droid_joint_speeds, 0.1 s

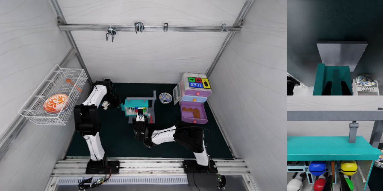R joints 69 119 63 52 70 4, 312 73 178, 100 -1 -3, -1 -100 0, 12. L joints -2 111 97 -76 24 -92, 363 226 145, -2 -42 -91, 100 0 -2, 10. Camera -125 64 865, 64 -2 -76, -1 -100 1

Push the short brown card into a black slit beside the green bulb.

[-0.02, 0.08, 0.05, 0.07, -0.03, -0.05, 0.88, 0.00, 0.00, 0.00, 0.00, 0.00, 0.00, 1.00]
